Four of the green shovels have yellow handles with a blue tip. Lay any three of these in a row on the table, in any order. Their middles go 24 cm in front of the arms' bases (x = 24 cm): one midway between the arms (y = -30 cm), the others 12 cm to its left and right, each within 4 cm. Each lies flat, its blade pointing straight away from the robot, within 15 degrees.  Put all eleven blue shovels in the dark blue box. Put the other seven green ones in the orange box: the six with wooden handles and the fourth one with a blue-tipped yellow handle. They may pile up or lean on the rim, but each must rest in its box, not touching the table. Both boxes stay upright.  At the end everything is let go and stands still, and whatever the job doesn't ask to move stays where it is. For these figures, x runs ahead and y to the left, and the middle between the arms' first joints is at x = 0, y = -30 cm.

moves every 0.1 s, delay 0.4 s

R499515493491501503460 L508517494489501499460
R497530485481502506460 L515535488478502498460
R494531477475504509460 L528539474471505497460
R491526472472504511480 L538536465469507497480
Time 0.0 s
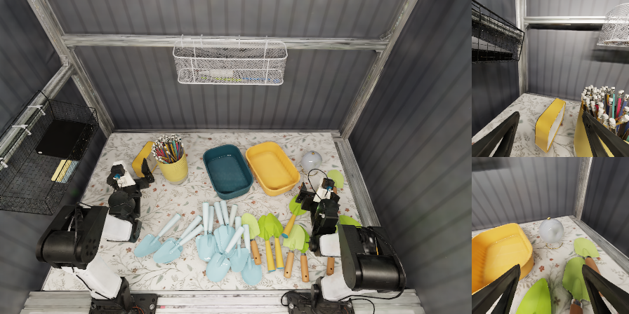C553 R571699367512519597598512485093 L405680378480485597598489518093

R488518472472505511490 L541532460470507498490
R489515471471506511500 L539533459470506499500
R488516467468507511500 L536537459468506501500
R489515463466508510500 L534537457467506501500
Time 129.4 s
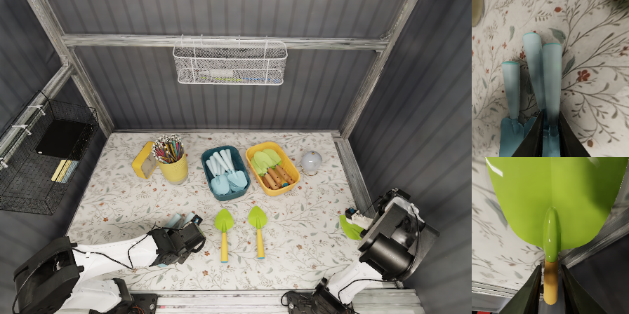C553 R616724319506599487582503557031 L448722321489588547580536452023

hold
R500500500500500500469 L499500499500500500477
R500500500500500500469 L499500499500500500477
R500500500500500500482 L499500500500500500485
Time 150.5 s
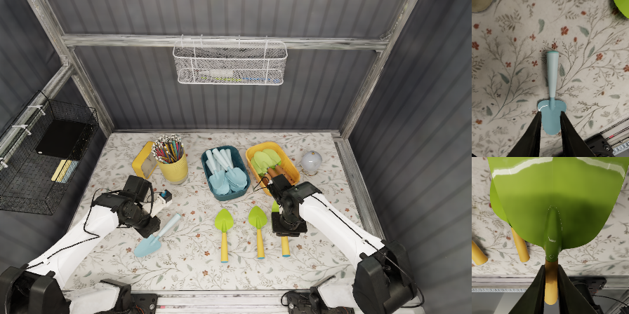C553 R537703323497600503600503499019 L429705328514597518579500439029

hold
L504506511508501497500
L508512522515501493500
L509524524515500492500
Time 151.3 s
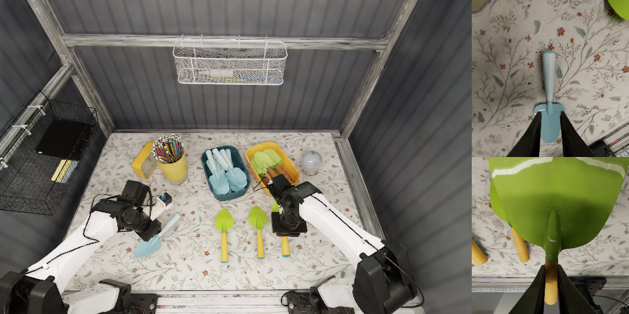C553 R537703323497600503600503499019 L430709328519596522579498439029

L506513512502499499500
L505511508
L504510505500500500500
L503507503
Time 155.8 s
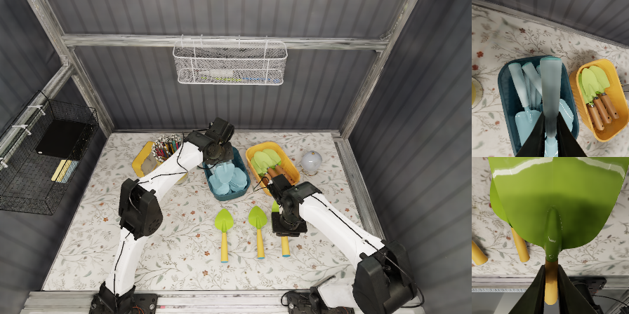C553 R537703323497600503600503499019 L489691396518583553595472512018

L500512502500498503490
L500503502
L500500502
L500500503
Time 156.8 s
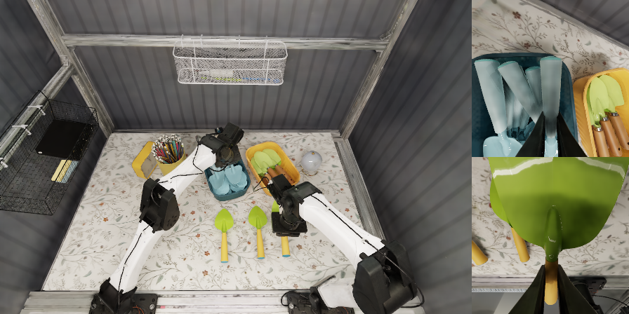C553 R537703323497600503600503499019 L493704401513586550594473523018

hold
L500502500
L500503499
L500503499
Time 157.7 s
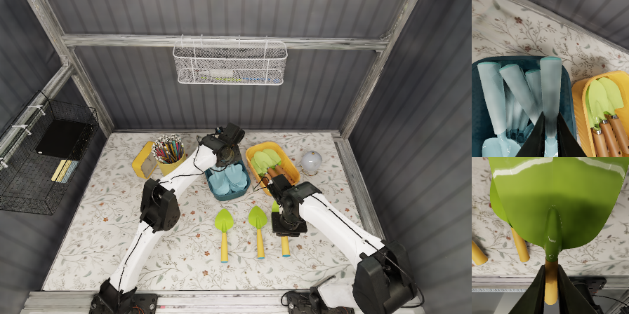C553 R537703323497600503600503499019 L493704401512585552593473523018

L476428484507510499500
R487499498498504500490 L462416475506513500500
R475499497496507500490 L448422465504514502500
R452497497494506499490 L434447456499513505500
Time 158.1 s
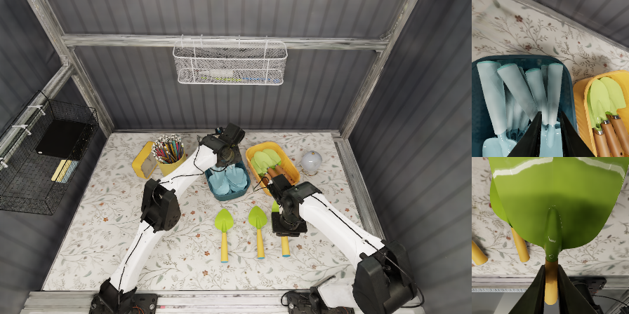C553 R537703323497600503600503499019 L492705400510586550594475523029

R437496497494505500490 L431469450495512507500
R428495497493502500490 L434480447493511507500
R429496495492502500490 L436482444492509505500
R430496495492501499490 L435479442492507503500
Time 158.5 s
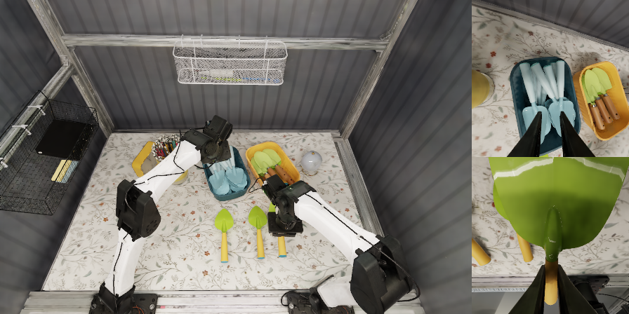C553 R532703323498600500600502498019 L481686391513585552596477514029

R432496493492501499490 L434478440492505502500
R431496493493501500490 L434478439492504502500
R432496493494502501490 L436482437491503502500
R431498494495504503490 L437484437491503502500
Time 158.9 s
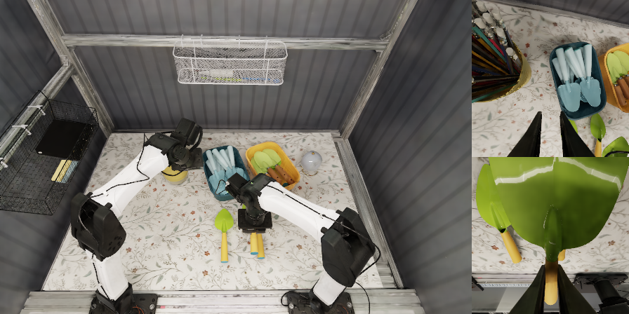C553 R508703325498600495600502501019 L458681376509589545599486510029

R430500494496505505490 L439486437491503502500
R436515494496506504490 L440494444493503502500
R441530494495506502490 L442502450494503502500
R462545494493505496490 L450526461494502501500
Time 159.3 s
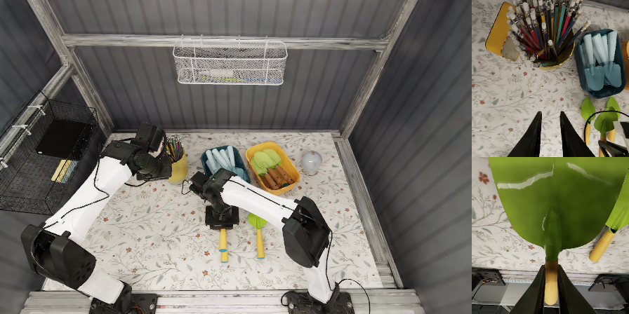C553 R483702326495600492600505504019 L435674360504591540599490513029

R479553495493503492490 L460544471495502500500
R495545495494502491490 L478554481495503498500
R500534495495501493490 L490550491498503497500
R500520496497501496490 L500534496500503497500
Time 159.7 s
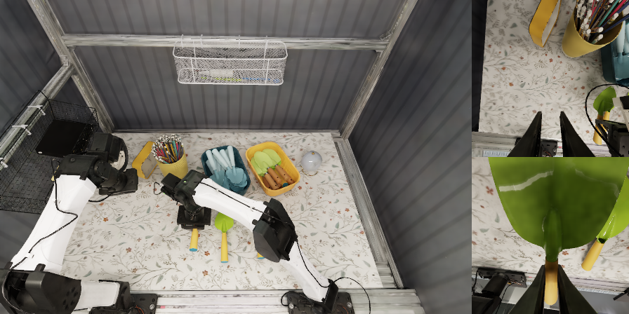C553 R460706327489599492599511501019 L413672346498593536598494519029

R499512496498500497490 L503523494500502497500
R499507496 L503508497502502497500
R499505496 L503501498502502497500
R501504495 L503496499503502497500
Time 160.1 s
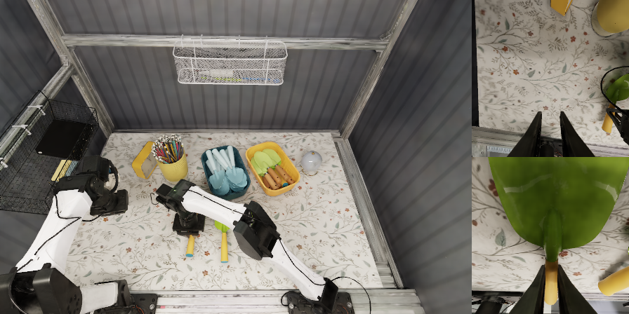C553 R457722327497599486600503499019 L404692337497597524598498521029

R501504495 L503495499502502497500
R502504495 L503495497502502497500
R502505495498500498490 L503496497502502497500
R502504495 L503496497501501497500
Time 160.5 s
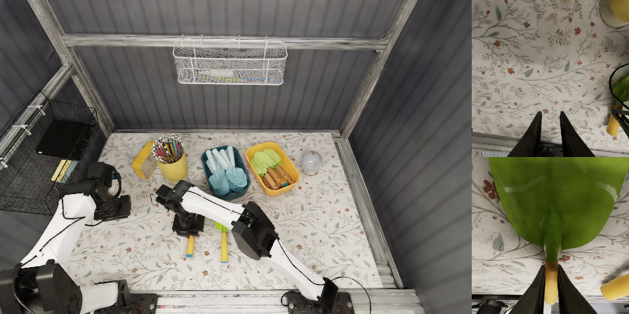C553 R457723328497599486600503499019 L404697336497597523598498521029

R501503496 L503498497
R501502496 L502500497
R501502497 L501501498
R501502498
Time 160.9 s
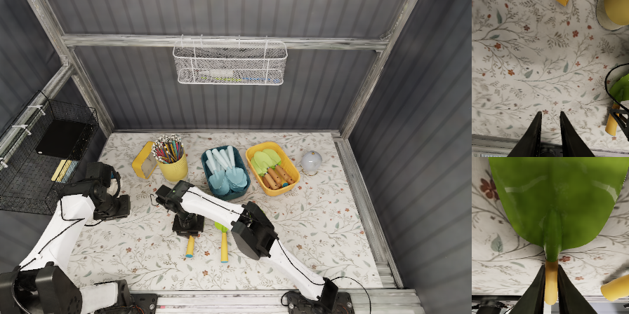C553 R457723327497599486600502499019 L404696336499597525598496520029

R502502499
R502503499
R501502499
R501502499
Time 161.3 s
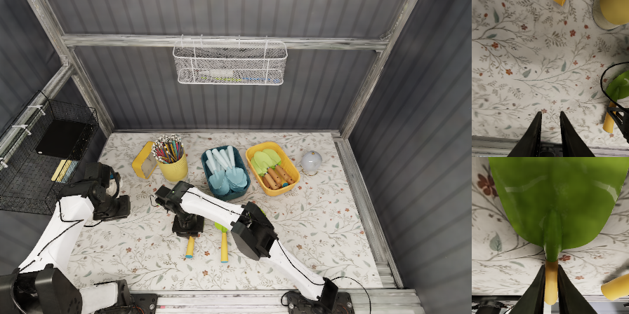C553 R457723327498599486600502499019 L404695336501597525598494520029

R501502499
R501502499
R501502499
R501502499
R501502499
R501502499499500499514
R501502499499500499511
R501502499499500499509
R500500500
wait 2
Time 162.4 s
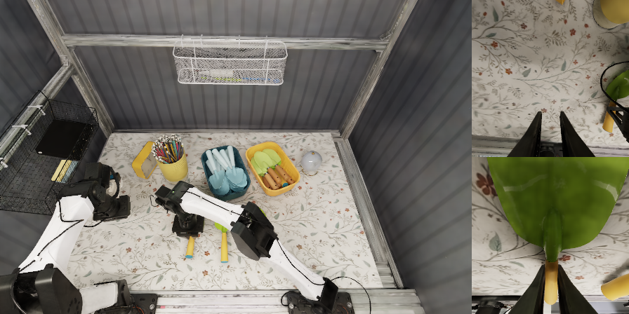C553 R457724327499599485600501499025 L404695336501597525598494520029

hold
R500500500500500500510
R500500500500500500510
R499500500500500500506
R497500501
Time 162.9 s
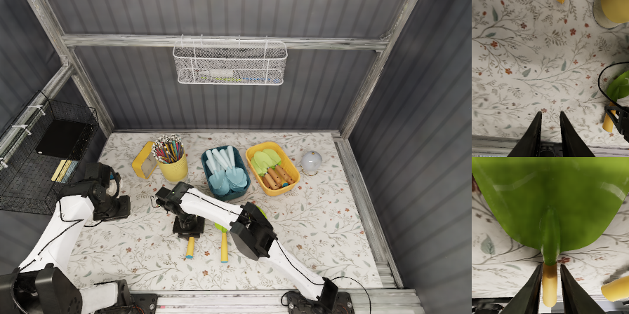C553 R458725326500599484600500499030 L404696336501597524598494520029

R498500501
R497500501
R497487502503498504500
R496474504505496507500
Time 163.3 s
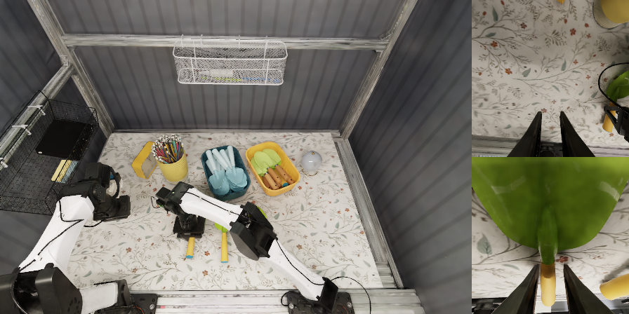C553 R458725326500599484600499498039 L404696336501597524598494520029

R504451506508491511500
R511427508511486514500
R532423513512484512500
R549430520513485510500
R569452522513488504500
R576470528513492502500
R576477527515493502500
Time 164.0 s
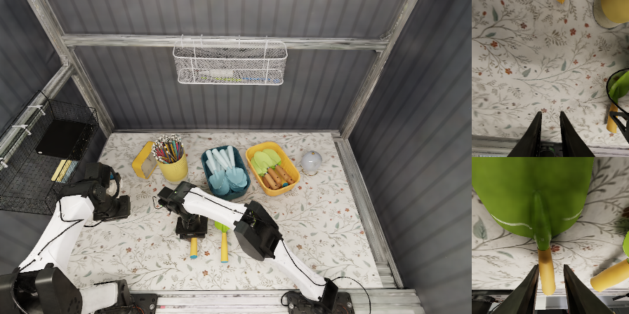C553 R461718324499599485600502506039 L404696336501597524598494520028

R574475526516494504500
R573473525518494505500
R574472525519494506500
R576475523519493505500
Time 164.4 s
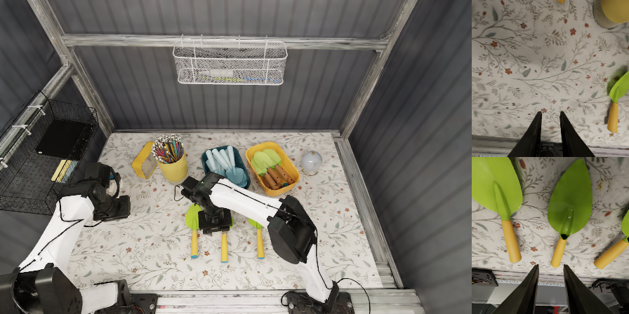C553 R484707325500599489599501515039 L404696336501597524598494520028

R576477521519492504500
R576479520518492503500
R575480519518492503500
R567482517516493502500
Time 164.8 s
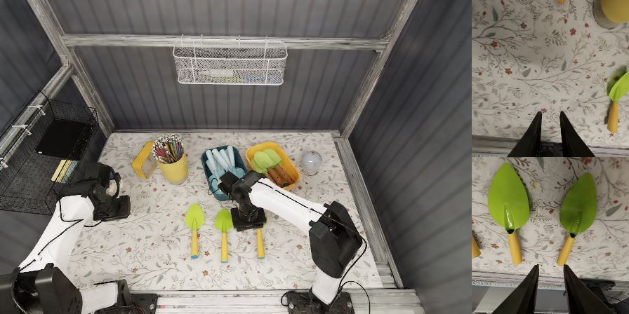C553 R510703327500600497599501517039 L404696336501597524598494520028

R558483514514494501500
R542486512512497500500
R532488510510500500500
R518489508508500500500
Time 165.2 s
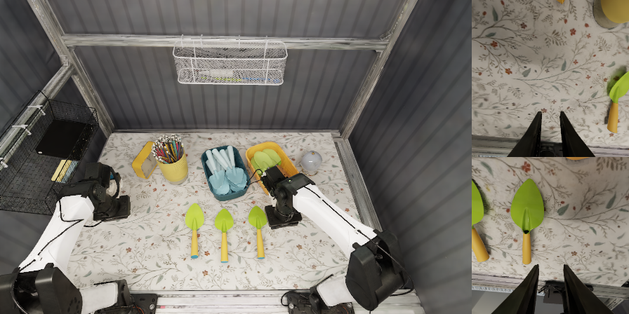C553 R536700330497600507599502517039 L404696336501597524598494520028

R510489508508499500500
R504489507508499501500
R503489507508499501500
R504489507508500501500
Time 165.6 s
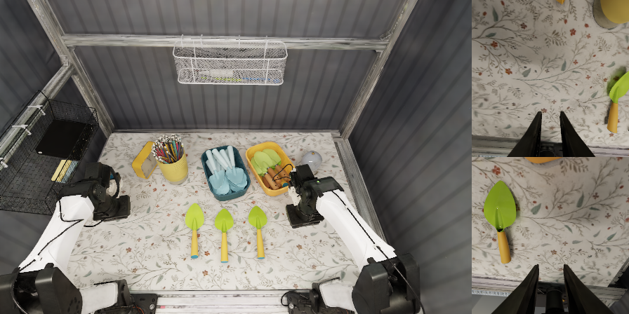C553 R549698331497599511599501516039 L404696336501597524598494520028

R504489507508500501500
R503490506507500501500
R501494504505500500500
R501498503
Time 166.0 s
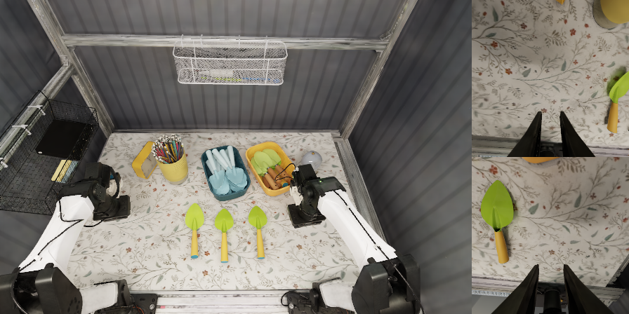C553 R550698331497599512599501517039 L404696336501597524598494520028

R501500502
hold
hold
hold
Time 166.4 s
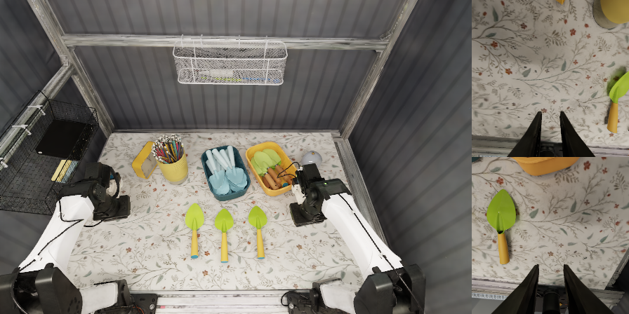C553 R551695332496598518599501517039 L404696336501597524598494520028

hold
hold
hold
hold
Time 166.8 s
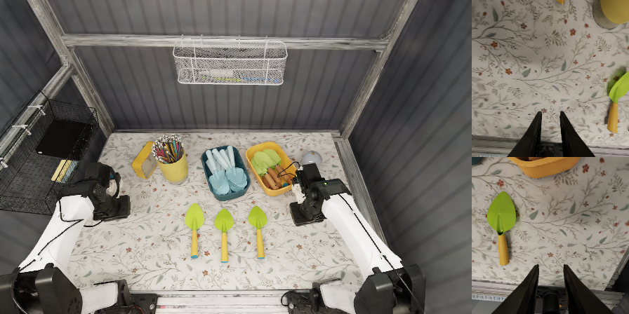C553 R551695333496598519599500517039 L404696336501597524598494520028

hold
hold
hold
hold
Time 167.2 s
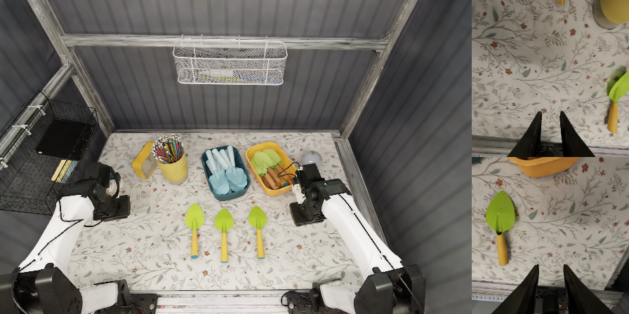C553 R551695333497598519599500517039 L404696336501597524598494520028

hold
hold
hold
hold
